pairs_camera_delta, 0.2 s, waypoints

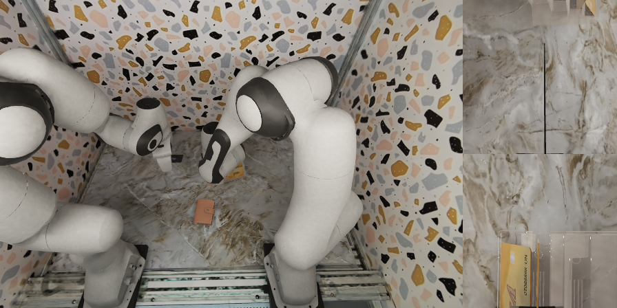R -78 73 981, -5 58 81, -29 -79 55, 1. L -265 12 890, -4 59 80, 29 78 -56, 1. Camera 868, 2 -65 -76

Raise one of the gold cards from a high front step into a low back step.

R: position x=+3 y=-13 z=-16 rotation rx=+0.6 ry=-0.2 rz=+0.2 grip=-1 | L: position x=+0 y=+0 z=+0 rotation rx=+0.0 ry=-0.1 rz=+0.0 grip=-1
